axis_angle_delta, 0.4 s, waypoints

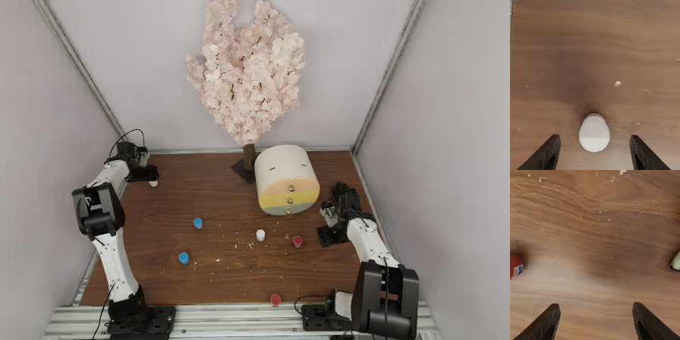R 244 -332 60, 24 6 -97, 23 -97 -1, 66. L 548 419 61, 48 0 -88, 2 -100 1, 66. Camera -121 -76 890, 64 2 -77, -1 -100 -3

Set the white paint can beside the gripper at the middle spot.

right position: 0.0 0.0 0.0; rotation: -0.96 0.18 -0.23 0.1
left position: 0.0 0.0 -0.3; rotation: 0.56 -0.78 0.27 0.4; gripper: 6.6
